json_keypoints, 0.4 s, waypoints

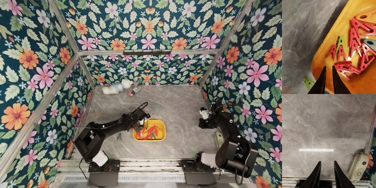R 238 -385 106, 20 1 -98, 0 -100 -1, 31. L 260 82 68, 32 -16 -93, -82 -55 -18, 14. Camera -109 54 904, 63 1 -77, 0 -100 -1
{"right": {"points": [213.8, -385.9, 223.7, 237.5, -359.0, 106.3, 237.7, -410.4, 105.9]}, "left": {"points": [222.1, 101.4, 180.3, 246.1, 72.4, 65.1, 274.0, 91.1, 71.2]}}

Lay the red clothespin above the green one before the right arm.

{"right": {"points": [213.6, -385.4, 223.8, 237.3, -359.2, 106.4, 237.6, -409.3, 105.9]}, "left": {"points": [222.6, 92.9, 170.0, 242.1, 64.2, 53.9, 270.8, 81.7, 59.4]}}
